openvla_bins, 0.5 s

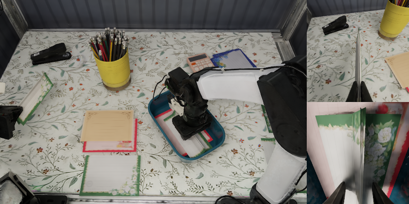R 114 99 760, 3 58 81, 86 -42 27, 41. L -383 22 678, 25 -39 89, 96 21 -18, 4. Camera 704, -2 -58 -82

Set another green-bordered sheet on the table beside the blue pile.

126 122 126 131 127 129 3 128 128 128 128 128 128 0
